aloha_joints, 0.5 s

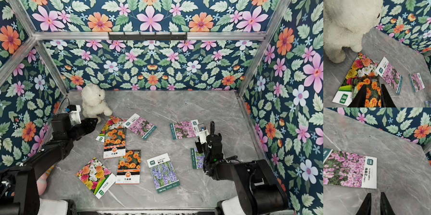R joints 10 84 18 42 8 -16, 363 -266 82, 91 2 -42, 16 -94 30, 16. L joints 5 80 38 12 25 -27, 397 268 153, 82 -35 -45, -4 -82 57, 23. Camera -118 -56 885, 63 0 -77, 0 -100 0
[0.081, 1.389, 0.670, 0.205, 0.439, -0.463, 0.25, 0.174, 1.471, 0.311, 0.728, 0.133, -0.271, 0.17]

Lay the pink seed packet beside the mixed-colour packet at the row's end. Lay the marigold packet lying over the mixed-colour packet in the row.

[0.201, 1.489, 0.705, 0.078, 0.772, -0.405, 0.24, 0.292, 1.519, 0.404, 0.633, 0.045, -0.623, 0.16]
